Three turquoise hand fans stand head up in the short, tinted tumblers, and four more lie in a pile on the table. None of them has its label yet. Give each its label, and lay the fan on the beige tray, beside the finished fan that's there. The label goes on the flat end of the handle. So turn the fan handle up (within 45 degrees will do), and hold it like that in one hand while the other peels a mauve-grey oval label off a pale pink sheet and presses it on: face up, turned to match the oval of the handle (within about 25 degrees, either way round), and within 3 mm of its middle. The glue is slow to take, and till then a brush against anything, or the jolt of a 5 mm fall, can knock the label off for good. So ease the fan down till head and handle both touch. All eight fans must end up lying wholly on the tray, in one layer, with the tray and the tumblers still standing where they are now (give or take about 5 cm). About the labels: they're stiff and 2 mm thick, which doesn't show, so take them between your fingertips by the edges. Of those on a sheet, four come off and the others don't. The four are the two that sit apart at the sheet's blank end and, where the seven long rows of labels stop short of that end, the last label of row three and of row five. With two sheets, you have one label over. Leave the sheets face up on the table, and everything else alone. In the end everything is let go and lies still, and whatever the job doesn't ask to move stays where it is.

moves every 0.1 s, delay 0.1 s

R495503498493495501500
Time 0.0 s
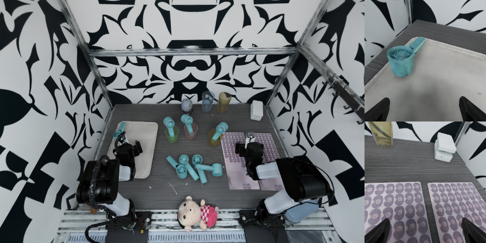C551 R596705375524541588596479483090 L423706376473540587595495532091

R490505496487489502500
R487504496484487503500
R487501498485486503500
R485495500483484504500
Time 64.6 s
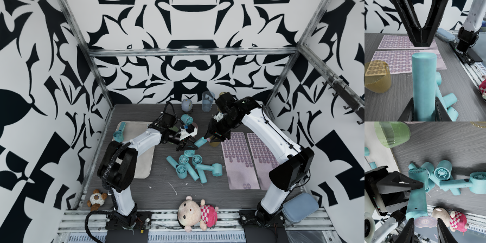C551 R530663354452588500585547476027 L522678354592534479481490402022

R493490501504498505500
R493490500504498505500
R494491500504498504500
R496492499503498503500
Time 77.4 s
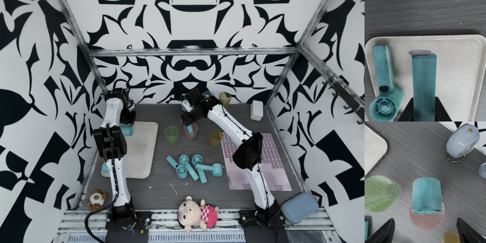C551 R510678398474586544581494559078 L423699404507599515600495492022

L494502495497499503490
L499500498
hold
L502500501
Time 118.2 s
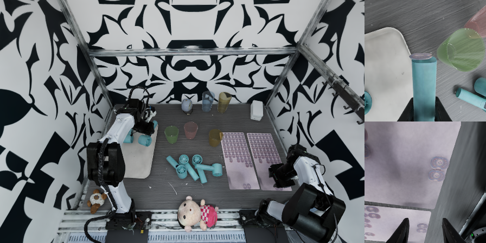C551 R612705320496600503518504402041 L460690384534589530587482454022

R460475517505482509500 L545477490520520486490
R460474517505482509500 L546476490520520486490
R460474517506482509500 L547476490521520486490
R460474516506482509500 L547476489521520485490
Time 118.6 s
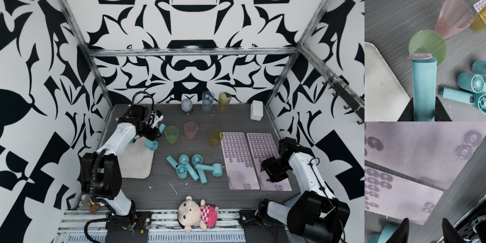C551 R601698326490599506537510408041 L472687376548581533576480438022

R459475516506481508500 L547476489521521485490
R458474516506481508500 L547476489522521485490
R458474516506481508500 L548475490522521484490
R459475515505482509500 L549475489523521484490
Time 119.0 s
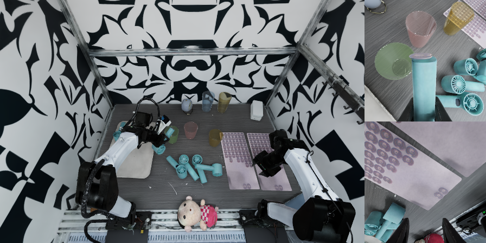C551 R590691331483598510555518418041 L484685369562571534562482424022

R459477515504482509500 L549474490523522483490
R458477515504481509500 L549474489524522483490
R457476515504480508500 L549473489524523483490
R457475514505480508500 L549473487525523483490
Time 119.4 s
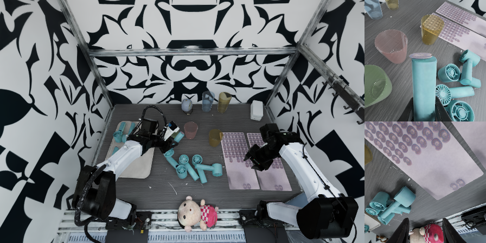C551 R579684335476596511568525431041 L496684362575559530545486412022

R457476514505480508500 L550471487525523482490
R457476513505481509500 L549472485525523482490
R456477513505480509500 L547478484522522484490
R456476513505480509500 L544487482518521486490
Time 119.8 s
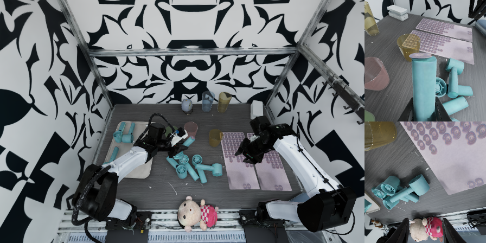C551 R567677339469595510579532448041 L510681356587545522526497403022

R455476512505480508500 L531491489513515489490
R455476512505480508500 L519491495510510492490
R454477511505480508500 L510487501509506493490
R455478511505480508500 L508487502508505494490
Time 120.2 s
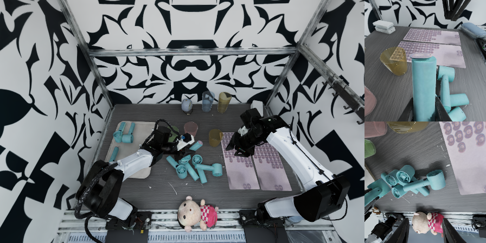C551 R556670343463592509586538466041 L517682351591538514514503401022

R454478510505479509500 L507489502507505495490
R454478509505479509500 L507490501506505495490
R453479508505479508500 L506492502505504496490
R455481507505480508500 L504493502504502497490
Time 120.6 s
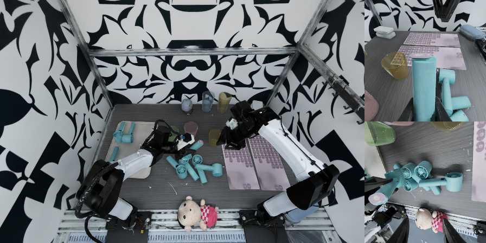C551 R544664347457590507589544485041 L518680352593535513512506401022

R465487504503484507500 L502494502503501498490
R469490504503486506500 L501495502
R471492503502488506500 L501497502
R469492504502489506500 L501499501
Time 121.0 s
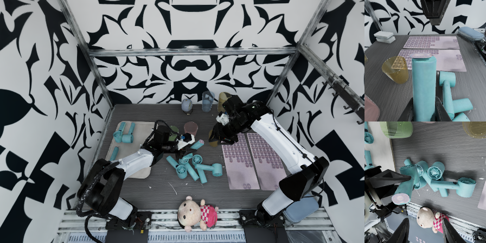C551 R535660350453588505588547500041 L519679352594532512510508401022

R471495503502491506500
R475498503501493505500
R477499503501494505500
R478498505502495506500
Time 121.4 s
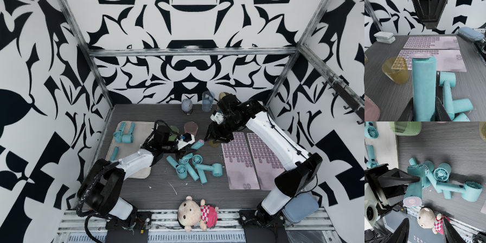C551 R531660350452588503588548506041 L519679352594532512510509401022

R479499504502495506500
R479501503502496505500
R480504502501496505500
R481505502500497504500
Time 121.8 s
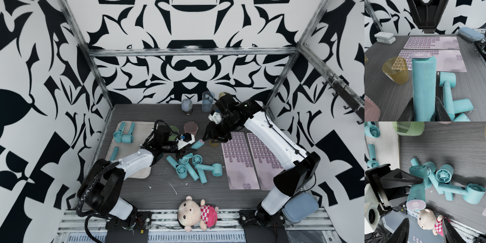C551 R529660351451587503587549508041 L519678352594532512510509401022

R484505503499498504500
R485503503499498504500
R486503502499498504500
R486503502499498504500
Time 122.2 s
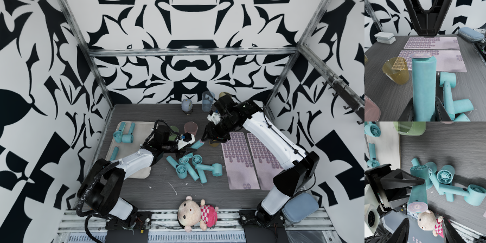C551 R528661351451587503587549509041 L519678352594532512510509401022

R486502502499498504500
R488502501499498503500
R491501501
R495498500
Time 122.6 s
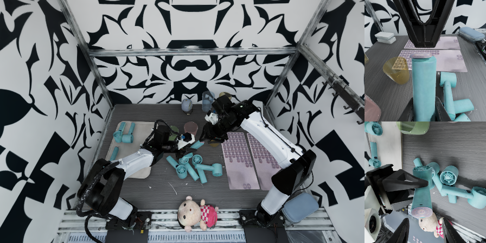C551 R525662351449586501586550510041 L519678352594532513510509401022

R498497500
R500497500
R500498500
R501498500
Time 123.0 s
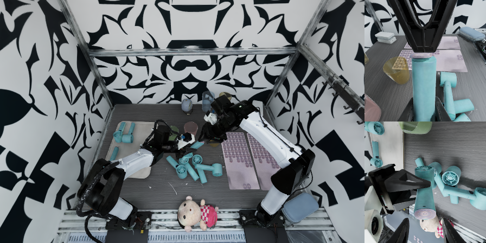C551 R524662351448585501585552510041 L519679352594532513510509401022

R501498500
R501498500
R501498500
R501498500
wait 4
R500500502501500500495
R499501504501500500495
R498502504
R498504504
R497506504
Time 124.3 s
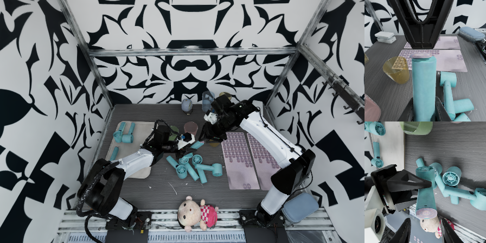C551 R524661351448585501585552510037 L519679352594532513510509401022

R497507503
R498507502
R498508501
R499509501
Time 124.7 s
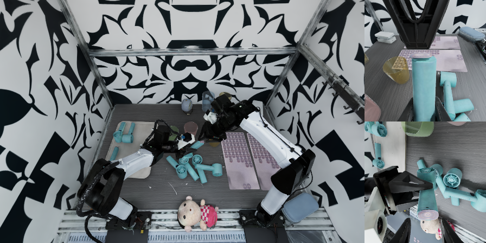C551 R524661352447585502584552511037 L519679352594532513510509401022

R499509500
R500509500
R500508500
R500507500
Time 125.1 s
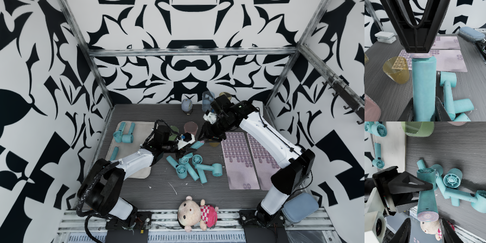C551 R524662352447585502585552511037 L519679352594532513510509401022

R499504501
R500503501
R500502501
R501502501
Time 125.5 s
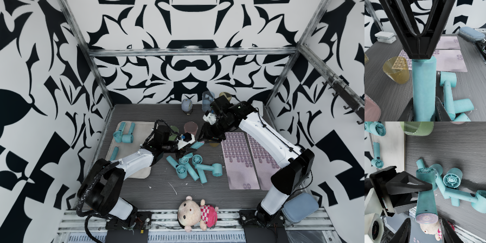C551 R523663352448585502585552511037 L519679352594532513510509401022

R500502501
R501502500
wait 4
R499501501
R499502501
hold
hold
